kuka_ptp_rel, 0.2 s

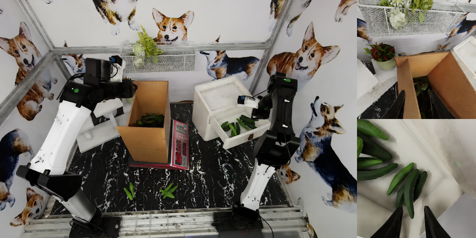R joints -23 119 133 -90 -11 -88, 414 -439 239, 29 8 -95, 89 -40 23, 35. L joints -20 100 124 -57 3 -11, 432 133 417, 77 -34 -54, -28 -94 18, 40. Camera -122 -47 854, 65 -2 -76, -4 -100 -1

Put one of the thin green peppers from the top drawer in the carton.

R: PTP_REL {A1 0.10, A2 -1.23, A3 -6.07, A4 4.41, A5 -0.03, A6 0.11}
R: GRIP(34.4)
L: PTP_REL {A1 7.58, A2 -0.34, A3 -0.22, A4 -4.61, A5 1.94, A6 4.49}
L: GRIP(39.6)
